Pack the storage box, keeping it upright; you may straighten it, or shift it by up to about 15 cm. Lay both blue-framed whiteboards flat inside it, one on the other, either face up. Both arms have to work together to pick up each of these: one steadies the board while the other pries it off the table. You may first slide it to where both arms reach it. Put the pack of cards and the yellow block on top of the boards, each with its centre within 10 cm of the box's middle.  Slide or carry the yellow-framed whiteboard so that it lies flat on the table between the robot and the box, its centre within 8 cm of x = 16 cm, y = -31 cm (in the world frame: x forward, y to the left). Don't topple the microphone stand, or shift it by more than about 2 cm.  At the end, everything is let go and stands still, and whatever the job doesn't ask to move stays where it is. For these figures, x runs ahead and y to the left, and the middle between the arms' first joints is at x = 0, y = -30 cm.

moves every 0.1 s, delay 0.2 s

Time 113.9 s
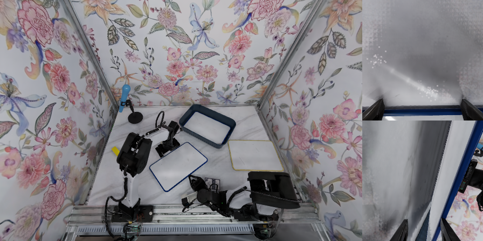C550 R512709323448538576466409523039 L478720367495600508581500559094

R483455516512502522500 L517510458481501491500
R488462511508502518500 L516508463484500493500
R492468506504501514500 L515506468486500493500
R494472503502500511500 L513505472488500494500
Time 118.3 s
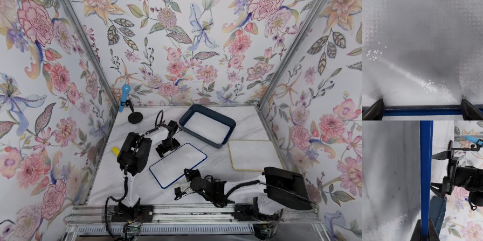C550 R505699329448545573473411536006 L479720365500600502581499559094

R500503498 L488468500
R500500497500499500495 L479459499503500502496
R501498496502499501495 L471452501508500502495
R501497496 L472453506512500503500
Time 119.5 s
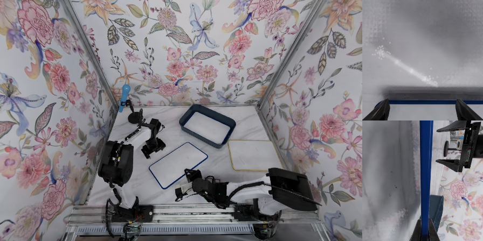C550 R505693328448541575477409534006 L456709358501600504577497564081

R496455527504514504495 L444474537526500514500
R501467522503512503495 L457474533523501513500
R506474525502514501495 L455473532523500514494
R508479527500515500495 L451472532523499515494
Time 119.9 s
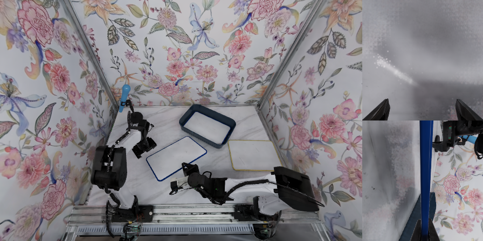C550 R502683334453539579482408535006 L444709361497599513576494565080

R506474534500518501495 L442472531524498517500
R504479527501515502495 L451471529522498516500
R507486526501515500495 L452470529521499517500
R510488528500516500495 L449470527521498518500
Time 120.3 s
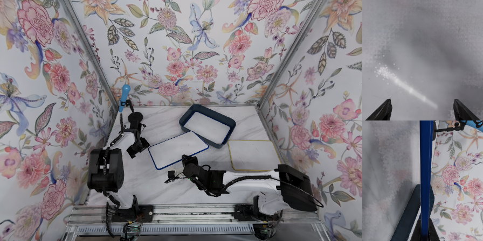C550 R502677342462541583486409539006 L433710363491597521575493566076

R510485534500519500495 L441471526521497520500
R508485527502515501495 L448469524520496518500
R511487527502516500495 L448468524519497520494
R513490528501516499495 L445469522519497521494
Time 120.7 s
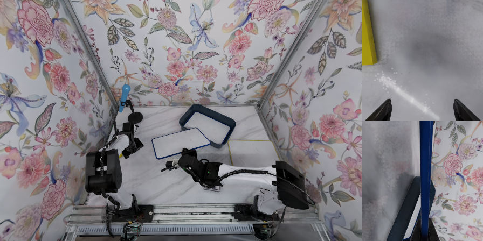C550 R504674350474544586492410543006 L422712364484595526574494567074

R514488534501519499495 L438471519519495522500
R517487538502521500495 L434474514519494524500
R520488537502521499495 L435476513519494525500
R520491534502520498495 L438476512518494525500
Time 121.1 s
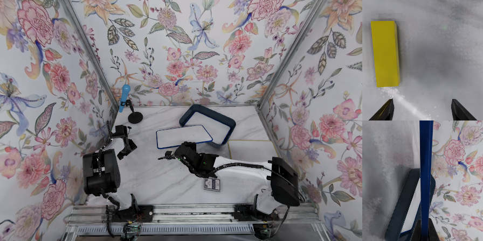C550 R506672358486546588498411546006 L412714363477593529572496569070

R524492536503522498495 L450469517517496522500
R526493538503523498495 L462463522516497519500
R524494533503520497495 L472462523514498517500
R527495533504521497495 L475464519513497515500
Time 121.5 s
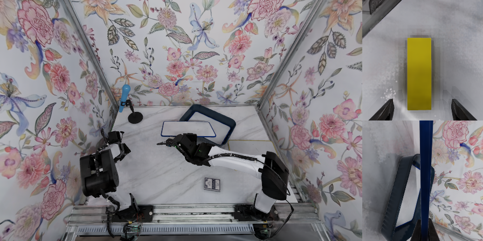C550 R512670371504548588508412547006 L402717361468589534571499570070

R530496533504521496495 L476466517512497514500
R527497529504519496495 L477466516511497514500
R530500531505520496495 L479469514510496513500
R531501528505520495495 L482475511508496510500
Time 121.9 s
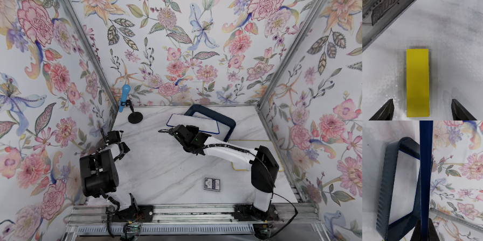C550 R518670381519549585516413546006 L400713364464585538571499570070

R529501528505519495495 L487484507505497507500
R523499519505514495495 L492491505503498504500
R521500514505512495495 L496495503
R518500511505511495495 L499496503
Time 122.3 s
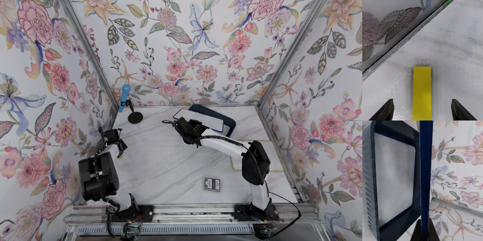C550 R525672389532549581522413544006 L396709365456580541569501572070

R517500513506511495495 L501498502
R517501514506510494495
R517500512505509494495
R515498510505508494495 L502501499
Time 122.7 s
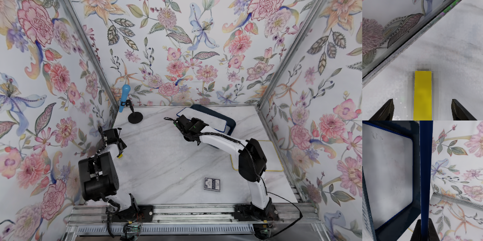C550 R529674392537549579525413542006 L396708366455579542569501572070

R512496510506508495495
R512496509506508494495 L502501499
R513497509506508494495 L502502499
R512498508505507494495 L502502499
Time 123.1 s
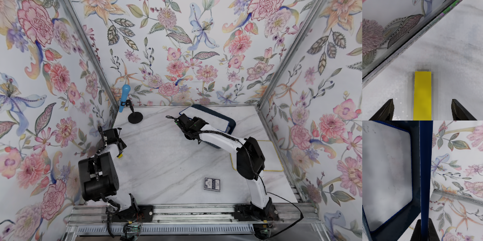C550 R530675394540548578527413541006 L396708366455579542569501572070

R511497506505505494495 L502502499
R508495505505504494495 L501502499
R507494504505504494495 L501502499
R506494503505504494495 L501502499
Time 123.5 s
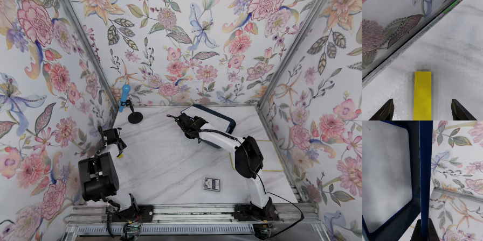C550 R532676395542548577527412540006 L396708366455579542569501572070

R506494503505504494495 L502502499
R506495503504503494495 L501502499
R505495502503502495495 L501502499
R503496501503501497495 L501502499
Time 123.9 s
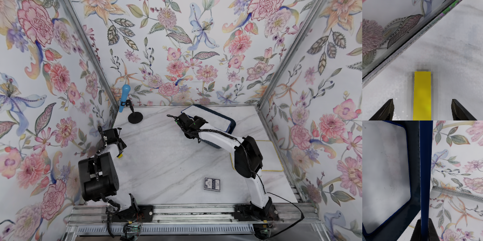C550 R532675395545545577526411537006 L396708366456579542569500572070

R502497501 L501502499
L501502499
L500502499
hold
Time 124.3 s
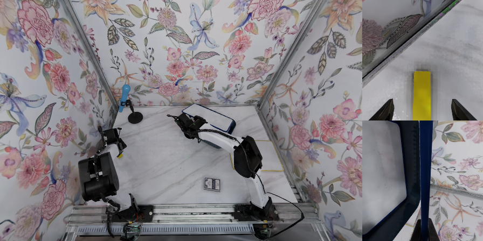C550 R533674396547542578524409534006 L396708366456579542569500572070

R500502499
R500503499
R501502499
hold
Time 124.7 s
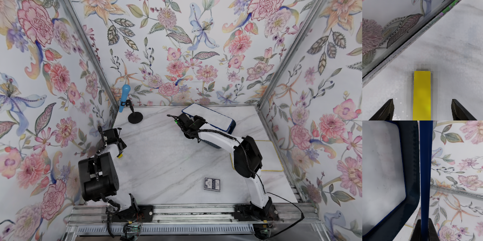C550 R533674396547542578523409534006 L396708366456579542569500572070

hold
hold
R500498500
hold
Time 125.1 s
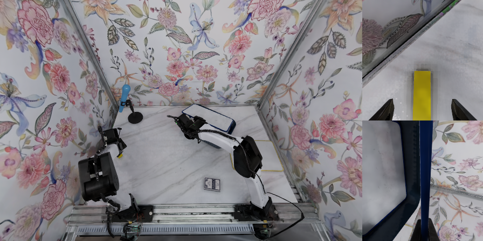C550 R534675396547542577523409535006 L396708366456579542569500572070

R499501502499501501495
R499504503498502500495
R499513507497503501495
R500523511496504501495
R503535512495503502495
R505540512494502503495
R504537512494501504495
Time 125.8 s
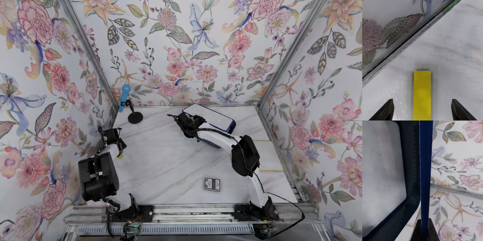C550 R535679399550543575524410536006 L396708366456579542569500572070

R503536512494500505495
R500534510494499505495
R499533508494498504495
R498530506495498502495
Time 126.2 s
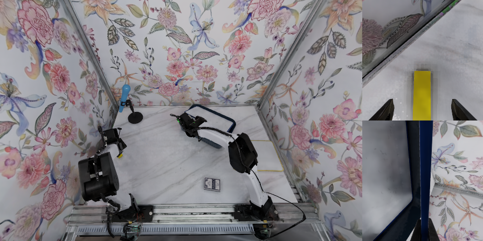C550 R537685402550547573528412538006 L396708366456579542569500572070

R496529505496498501495
R497524503496498501514
R498519503496499502500
R499514502494499504513
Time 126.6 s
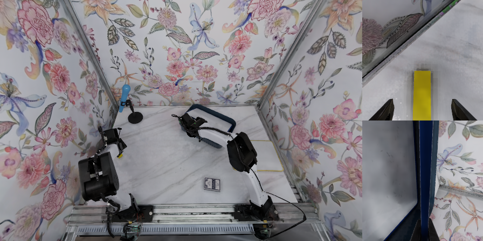C550 R537690403549549572529413540007 L396708366456579542569501572070

R499512502491499505500
R498512502487499507514
R498512502485499509514
R497518499483499510517
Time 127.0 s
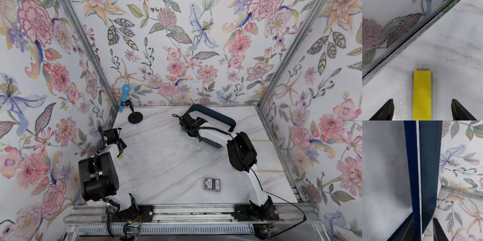C550 R538689405547553570532415543029 L396708366456579542569501572070

R496526495481498511510
R493532491479498511508
R492535488479498511500
R490536485479499511500
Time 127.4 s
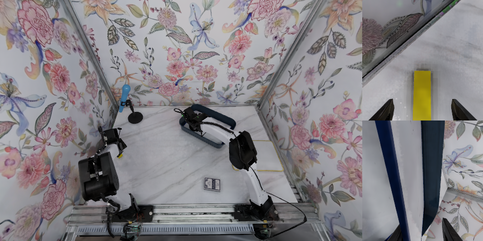C550 R538690406541565564538424552044 L396708366456579542569501572070

R489537483479499511500
R489536482479500511500
R489535482480500512500
R489530482481500511500
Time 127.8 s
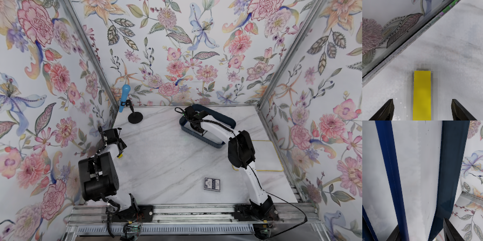C550 R537695404536575556543434561045 L396708366456579542569501572070

R489525481481500511500
R488514481483500510500
R488507480485500508500
R490495481488500506500
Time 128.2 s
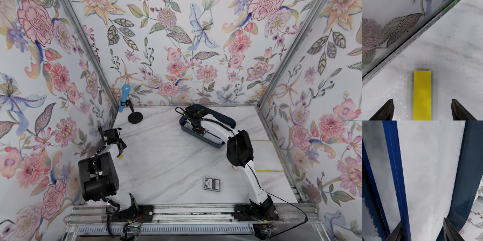C550 R535698401528584546548446569045 L396708366456579542569501572070

R492487483489500505500
R494481484490500503500
R496481483489500502500
R498497481488500500500
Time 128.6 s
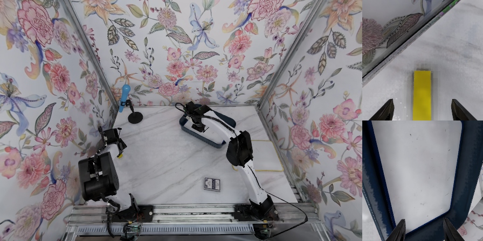C550 R533687401524585547551448569045 L396708366456579542569501572070

R500512479486500499500
R500524479486500498500
R498525483487500499500
R496522486489500501500
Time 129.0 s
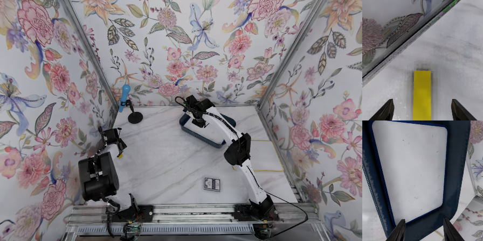C550 R534682400525586545550449570045 L396708366456579542569501572070

R495519487491500501500
R495516489492500502500
R496510493495500501500
R498507496497500501500
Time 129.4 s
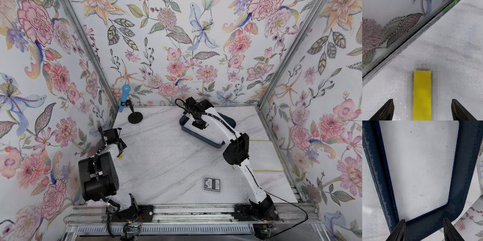C550 R533686397525589539551454573045 L396708366456579542569501572070

R499503499
hold
hold
R500498500
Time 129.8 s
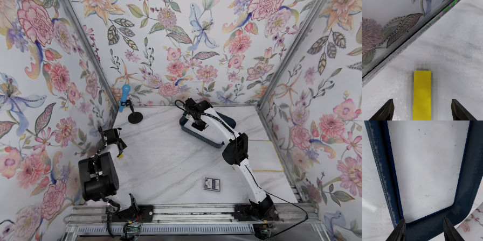C550 R533688397524590536551456574045 L396708366456579542569501572070

R500498500
R501497500
R501495501
R500495501
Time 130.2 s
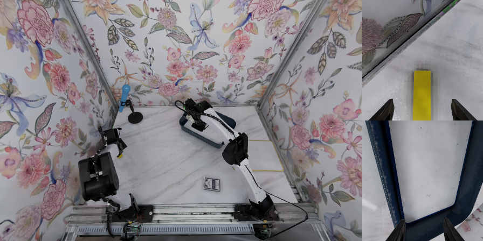C550 R533690396525590535551457575045 L396708366456579542569501572070

R499493502
R499492502
R500493502
R498491499502500501505 L500502500501501501500
R496489497501499502505 L500504500502502502500
R491484488500497504511 L500508501505503505500
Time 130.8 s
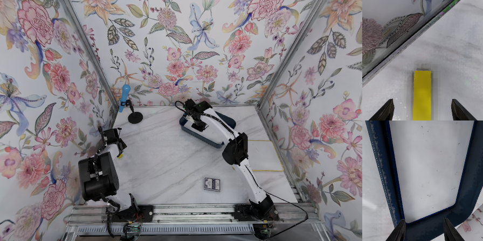C550 R533690396525590535551457575047 L396709366456580542569501572070

R487481478498494506509 L499508505509505508500
R483480465496492507515 L497507508509505508500
R481481459495490508510 L495504511509504507500
R482488464495490508505 L494499515509503507500
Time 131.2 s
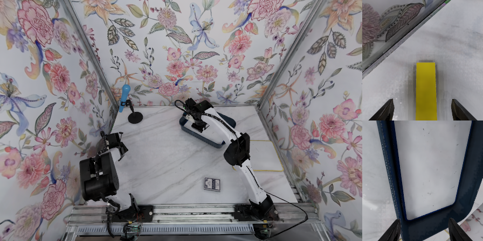C550 R531683390519591535550460577064 L397716362455578544571502570070

R485495463494490508507 L495499513508502505500
R489501461493490507507 L496501511506501504500
R490503458492490507500 L496502509505501503500
R491503457493489508506 L497502508504501503500
